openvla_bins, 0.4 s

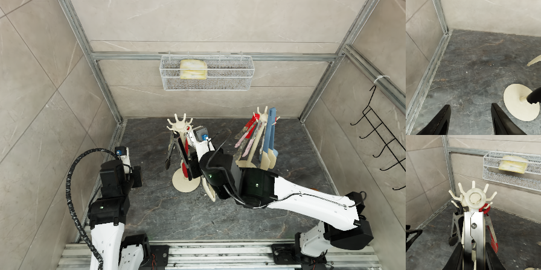R -26 36 595, -46 -50 73, 88 -37 29, 26. L -270 127 722, -13 -27 95, 99 -11 11, 50. Camera 886, 1 -64 -77

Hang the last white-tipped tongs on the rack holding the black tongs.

124 130 133 128 128 128 0 128 128 128 128 128 128 134
